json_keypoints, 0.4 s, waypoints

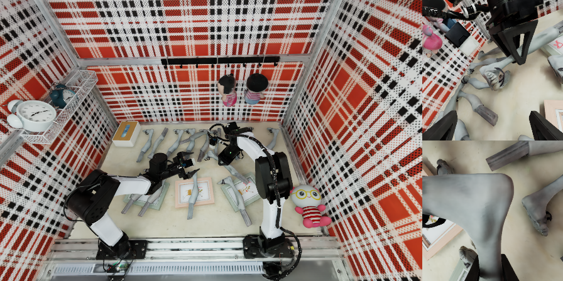R 371 -128 99, 3 40 -92, 80 -55 -21, 22. L 354 9 135, 53 -81 -26, -78 -34 -53, 79. Camera -128 -83 876, 64 1 -77, -1 -100 -2
{"right": {"points": [366.7, -176.6, 209.2, 353.9, -116.7, 103.9, 387.7, -140.0, 94.9]}, "left": {"points": [291.1, 105.5, 166.7, 315.6, -8.1, 108.8, 393.0, 25.2, 161.5]}}

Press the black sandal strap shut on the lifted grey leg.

{"right": {"points": [366.7, -175.0, 211.1, 361.9, -118.1, 105.0, 380.3, -130.6, 99.9]}, "left": {"points": [291.7, 102.8, 169.7, 318.2, -11.6, 113.8, 394.4, 23.0, 169.1]}}
